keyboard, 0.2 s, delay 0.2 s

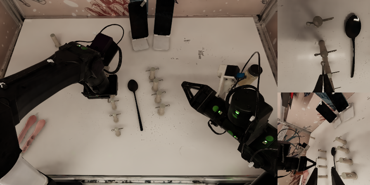R 138 509 270, -55 31 78, 58 81 9, 24. L -109 614 295, 11 99 8, 99 -11 0, 3. Camera 700, -1 90 44, 100 1 0

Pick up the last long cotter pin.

L> d20 r7 w1 i5 e19 l1 x3
